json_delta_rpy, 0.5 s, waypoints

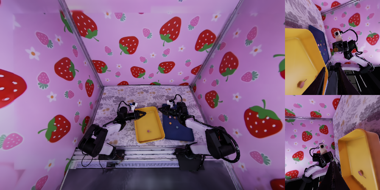R 311 -90 180, 39 89 -23, -7 -22 -97, 2. L 270 43 178, 25 -96 -11, -23 -17 96, 32. Camera -105 60 889, 63 0 -78, -1 -100 0

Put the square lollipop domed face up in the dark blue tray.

{"right": {"position": {"x": -34.2, "y": -135.5, "z": -60.6}, "rotation": {"roll": -41.9, "pitch": 16.5, "yaw": -18.7}, "grip": 0.00}, "left": {"position": {"x": -42.5, "y": -1.2, "z": -22.5}, "rotation": {"roll": 37.5, "pitch": -21.8, "yaw": -23.6}, "grip": 0.35}}
